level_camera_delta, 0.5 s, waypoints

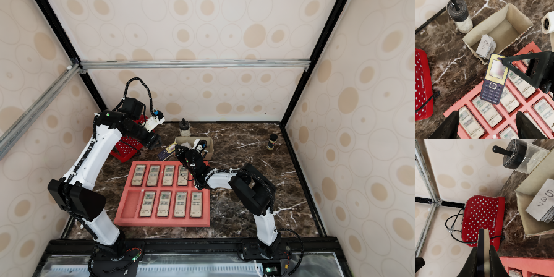R -142 713 538, -55 16 82, 29 96 1, 14. L -230 617 507, 30 88 38, 78 0 -63, 64. Camera 885, 0 77 64, 100 0 0

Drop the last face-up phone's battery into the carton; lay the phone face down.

R467459426544474475486 L500500500500500500501
